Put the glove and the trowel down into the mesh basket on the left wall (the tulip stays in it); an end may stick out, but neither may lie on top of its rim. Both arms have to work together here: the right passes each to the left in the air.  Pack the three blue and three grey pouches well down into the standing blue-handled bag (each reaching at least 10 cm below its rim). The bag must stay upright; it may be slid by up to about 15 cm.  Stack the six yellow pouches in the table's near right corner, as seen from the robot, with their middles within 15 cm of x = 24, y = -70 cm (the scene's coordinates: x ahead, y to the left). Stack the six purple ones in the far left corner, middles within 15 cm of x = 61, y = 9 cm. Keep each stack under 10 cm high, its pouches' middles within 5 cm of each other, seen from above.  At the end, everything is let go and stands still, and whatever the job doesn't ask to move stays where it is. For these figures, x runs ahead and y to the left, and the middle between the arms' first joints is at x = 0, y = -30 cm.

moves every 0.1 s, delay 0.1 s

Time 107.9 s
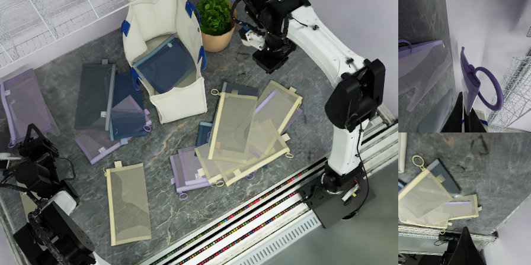C576 R549720354509599490573500568000 L379730316458515590492401513003

L487532502494498496500
L490533500496498498500
L492529499497498498518
L492522499497498499518
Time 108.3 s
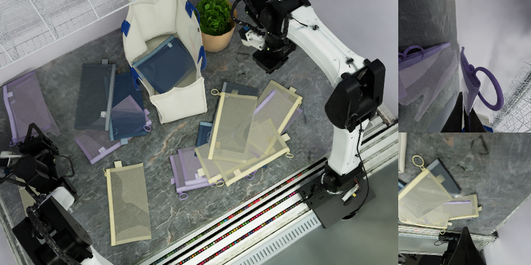C576 R549720354509599490573500568000 L377738318458521588489402518006

L492510499499499500511
L492505500
L494519496490499496500
L497533493480499491500
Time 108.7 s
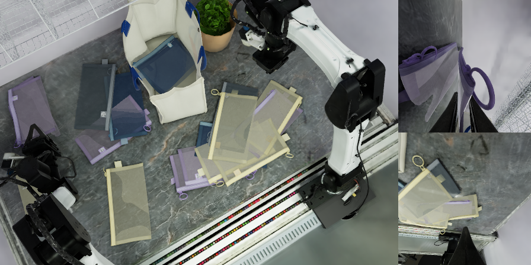C576 R549720354509599490573500568000 L377740317458523588487403519020

L498535491476499489500
L498526491476499489500
L495504497483499493500
L492493501487499496500
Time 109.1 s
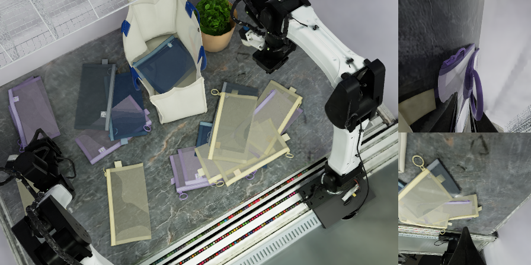C576 R549720354509599490573500568000 L378749316462543582479410537020

L493491502492499498500
L494493500494499499500
L496497498496499500500
L496497498
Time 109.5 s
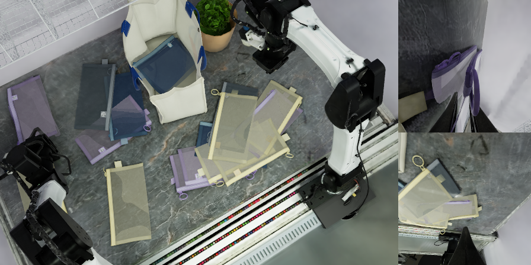C576 R549720354509599490573500568000 L376748316463550578476413544020

L495494500
L495493500
L495492501
L496491502
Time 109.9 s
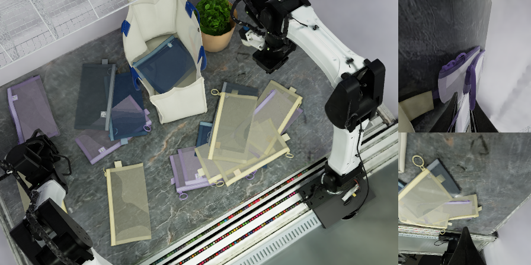C576 R549720354509599490573500568000 L376749316463552577476415546020

L497493501
L499497501
hold
L501502500
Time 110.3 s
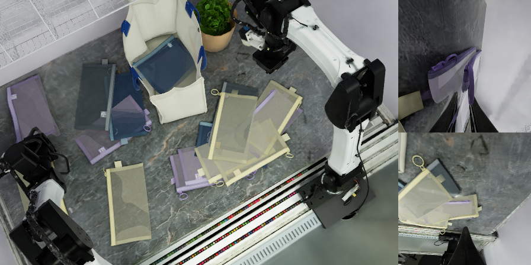C576 R549720354509599490573500568000 L375747316462551577477414545020

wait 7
L507501486
L514501473500501499500
L519488467499501498500
L514471469499500499500
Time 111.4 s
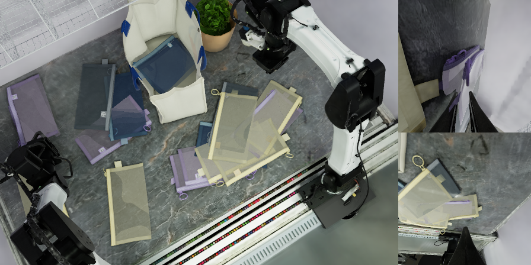C576 R549720354509599490573500568000 L379748312463553576475415547020

L524462479500502501506
L540467485500505501506
L561489486497507499505
L575505488494509497500
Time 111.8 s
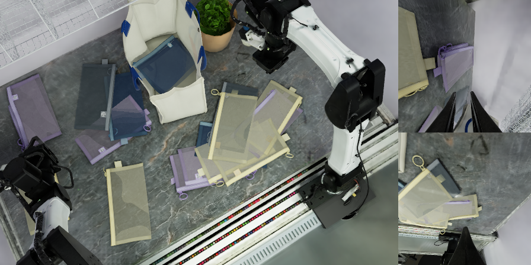C576 R549720354509599490573500568000 L386733305462549578479413544025

L581512487493509497500
L577510485494508497500
L573506484496507498505
L571505484497506498505
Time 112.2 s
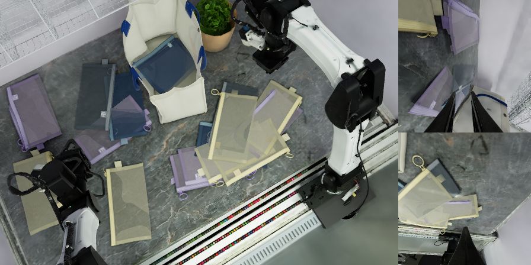C576 R549720354509599490573500568000 L412733303472553580485415551028

L571506484497505498500
L570506484497505498500
R480519498502501502500 L569507484497505498500
R461537495504501503500 L568508483498504497500
